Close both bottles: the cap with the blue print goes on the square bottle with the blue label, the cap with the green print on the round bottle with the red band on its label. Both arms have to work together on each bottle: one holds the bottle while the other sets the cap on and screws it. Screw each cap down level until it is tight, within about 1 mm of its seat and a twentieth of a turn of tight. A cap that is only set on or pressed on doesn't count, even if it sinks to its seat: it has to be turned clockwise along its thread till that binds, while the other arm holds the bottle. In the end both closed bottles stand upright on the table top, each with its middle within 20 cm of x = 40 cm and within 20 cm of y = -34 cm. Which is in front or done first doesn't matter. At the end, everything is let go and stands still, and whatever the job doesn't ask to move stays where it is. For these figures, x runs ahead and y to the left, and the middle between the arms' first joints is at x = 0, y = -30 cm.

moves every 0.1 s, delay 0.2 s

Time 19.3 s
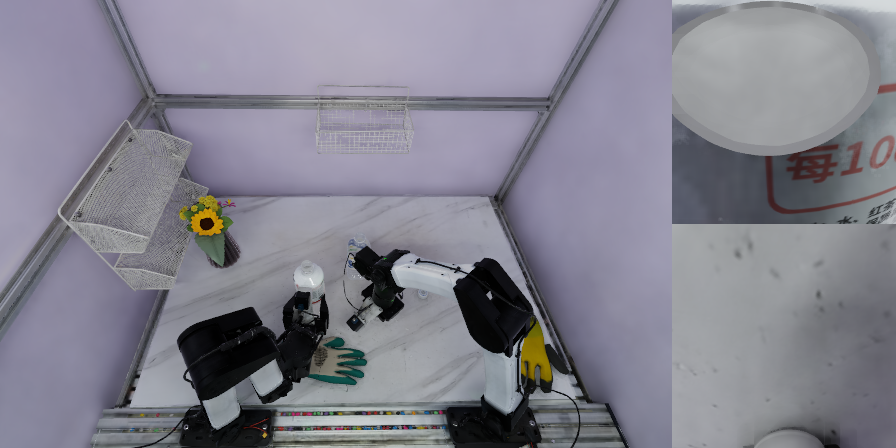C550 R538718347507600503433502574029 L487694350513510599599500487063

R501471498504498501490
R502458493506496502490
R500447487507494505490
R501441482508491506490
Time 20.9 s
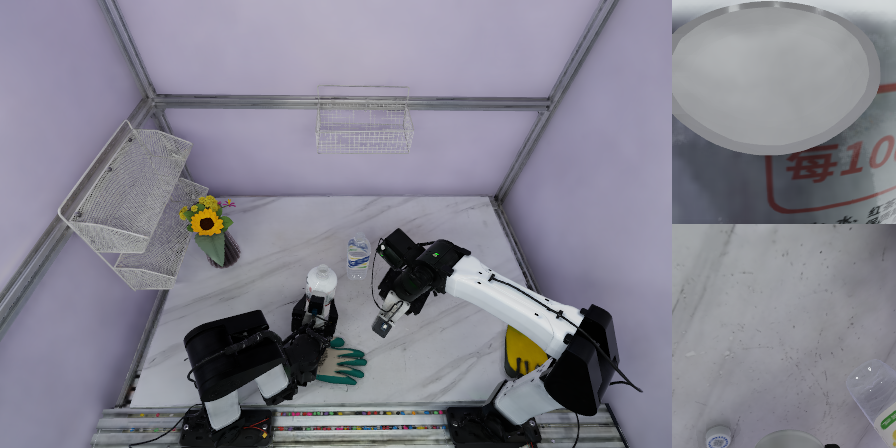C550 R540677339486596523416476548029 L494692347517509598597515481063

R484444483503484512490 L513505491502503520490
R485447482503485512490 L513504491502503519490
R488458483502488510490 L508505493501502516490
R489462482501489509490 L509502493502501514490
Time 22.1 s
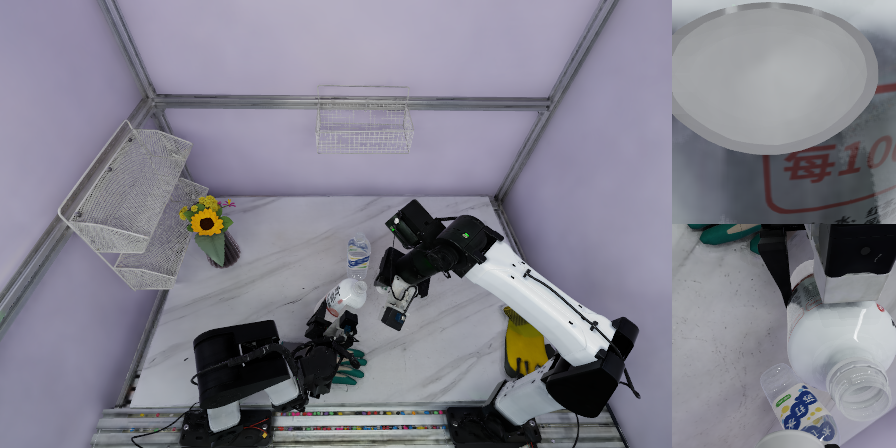C550 R533655336466591523411461524029 L504691342523509597585546475063

R491477487501494507490 L505498497501501505490
R493478488501496507490 L503499498501500503490
R494481489501496506490
R494482489500497506490
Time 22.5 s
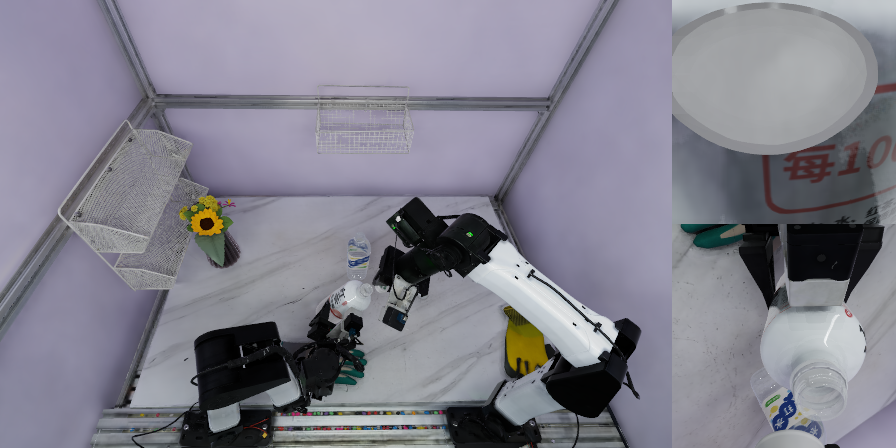C550 R532654335464590523411459521029 L505690341524509597584548475063

R494483489500497506490
R494482490500497506490
R495484491501498505490
R497488494501499504490
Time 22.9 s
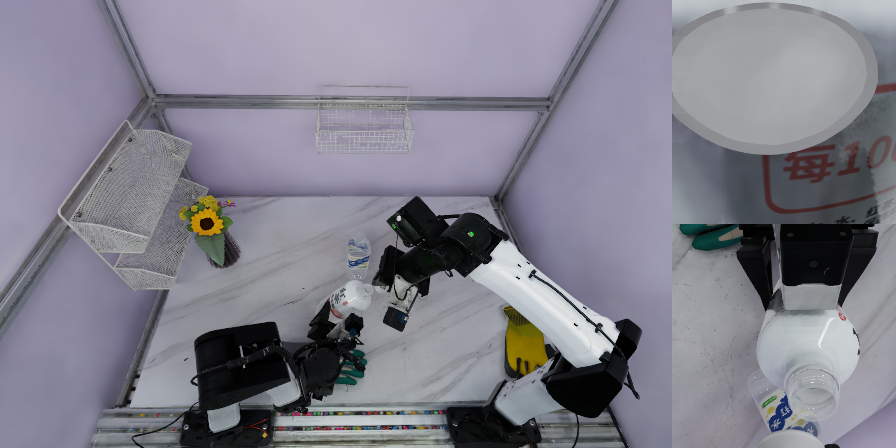C550 R531652334462590522411458520029 L505690341524509597583549475063

R500493496
R501496498
hold
hold
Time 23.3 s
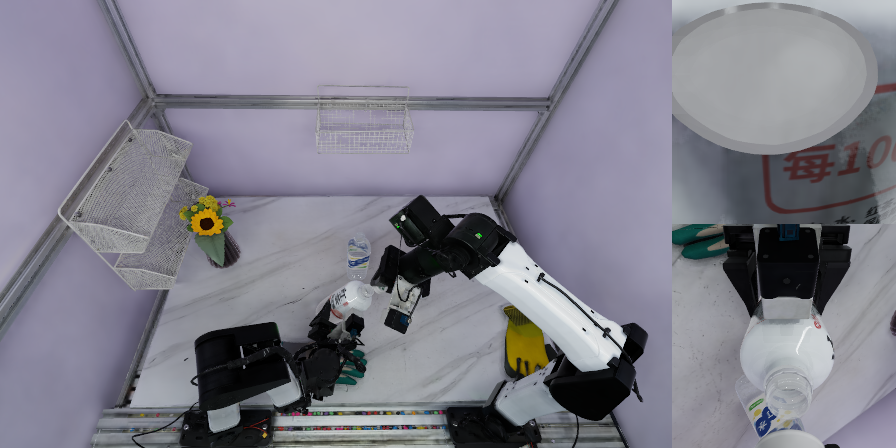C550 R531649333459588522413455518029 L505690341524508597583550475063

hold
hold
R495511504
R490520507
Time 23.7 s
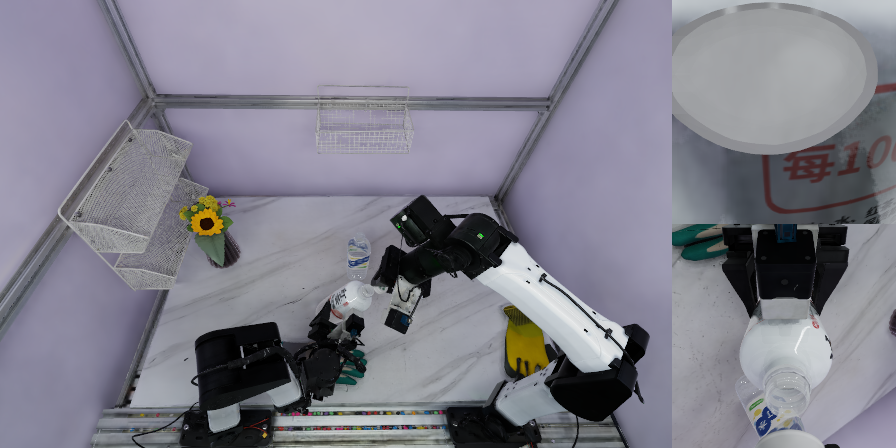C550 R531649333459588522413455519029 L505690341524509597583550475063

R489521507
R490519507
R490515507
R491516507
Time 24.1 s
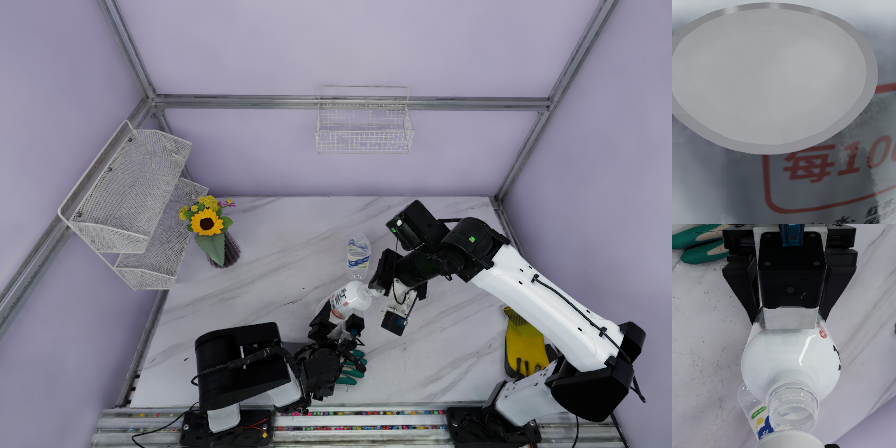C550 R529653333459589521413455519029 L505690341524509597583550475063

R491517506
R491517507
R491519507
R492519507
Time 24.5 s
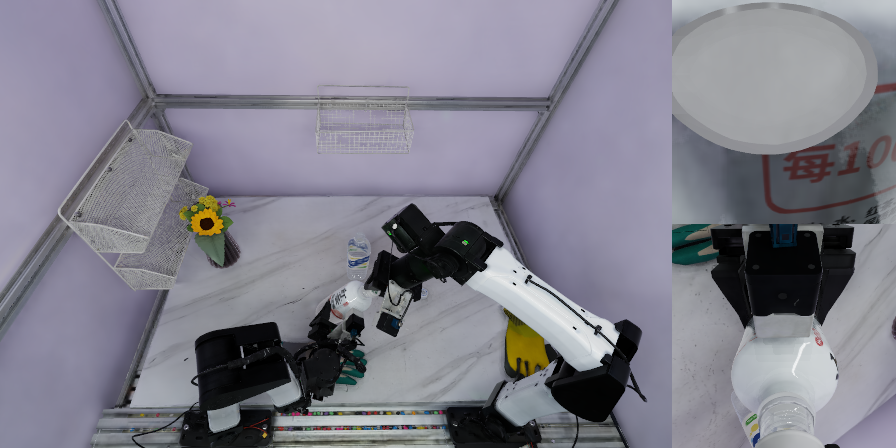C550 R527656333458588522413454519029 L505690341524509597583550475063

R492519507
R494517507
R495517506
R496516504488521501490 L501498500
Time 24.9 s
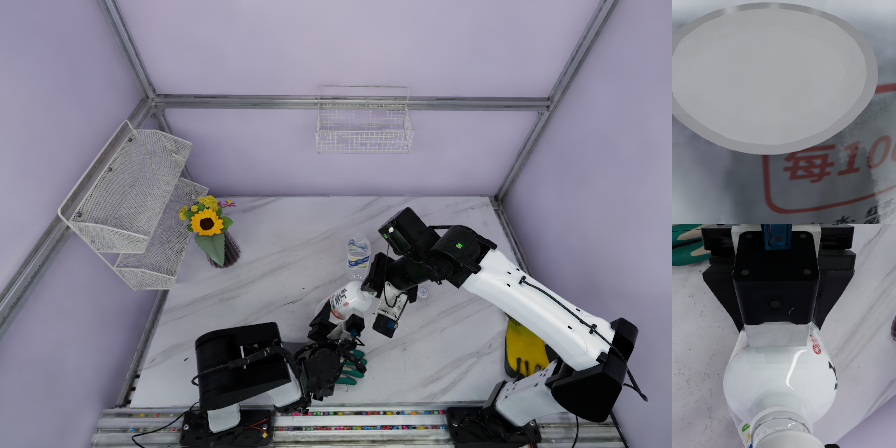C550 R526658334457587522414453518029 L505691341523509597582551475063

R496515504477541505490 L501497500
R496515503467558508490 L502497500
R496515503462567510490 L501497500
R496515502460571511490 L501497500
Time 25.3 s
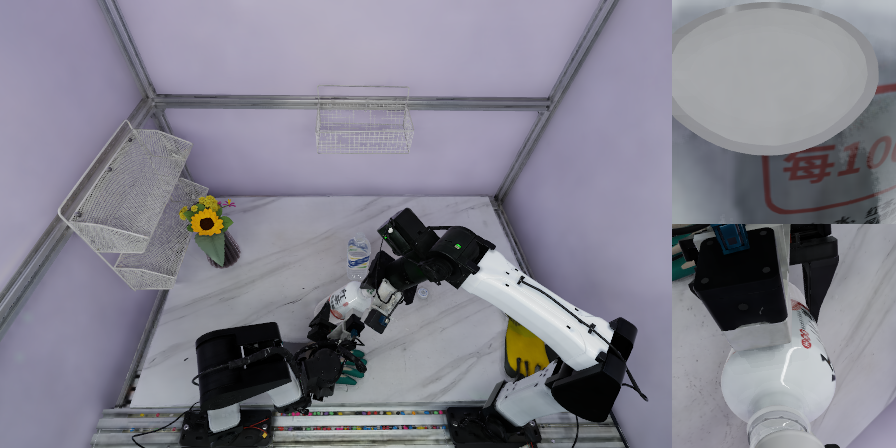C550 R525658334459588522426454548029 L505691341522510597582551476063

R496515502459573511490 L501497500
R496515502458574512490 L501497500
R496515502458575512490 L501497500
R496515502457575512490 L501497500
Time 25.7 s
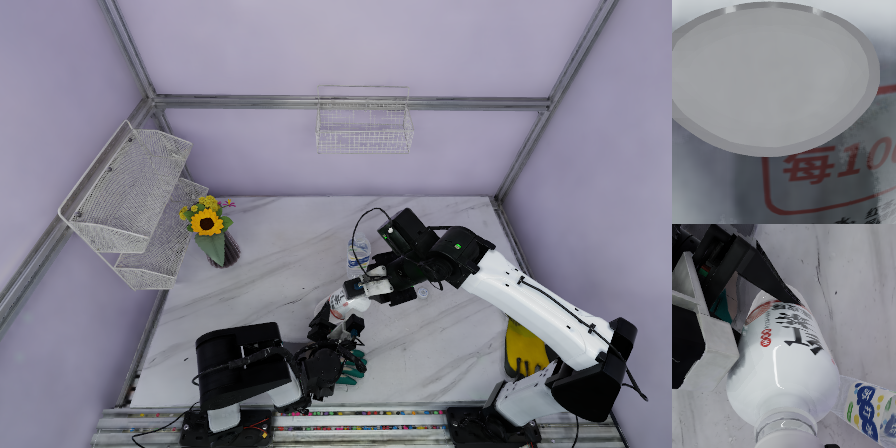C550 R524658332460590516482475595029 L504691341522510597582551476063

R496515502457576512490 L501497500
R496515502457575512490 L501497500
R495514502458576512490 L501498500
R495514502458575512490 L501498500
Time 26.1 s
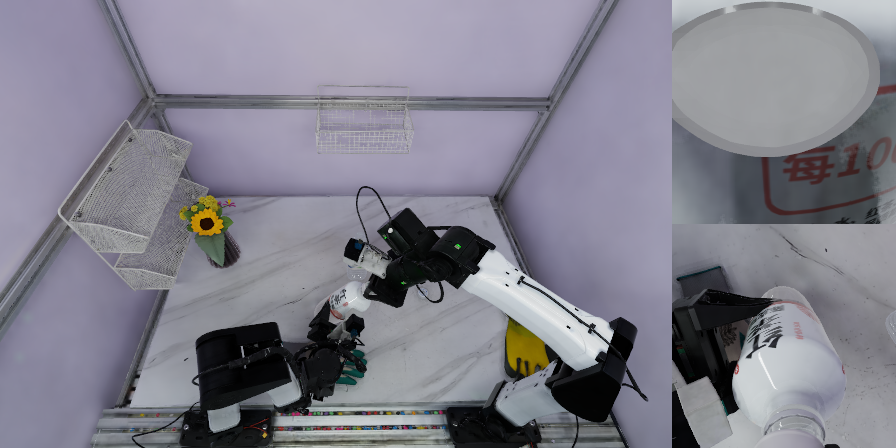C550 R522657332458590510552515584029 L504691341522509597582551476063

R495514502458575512490 L501498499
R496510502466562510490
R498507502473548507490 L499503500
R498508503474547507490 L498503500
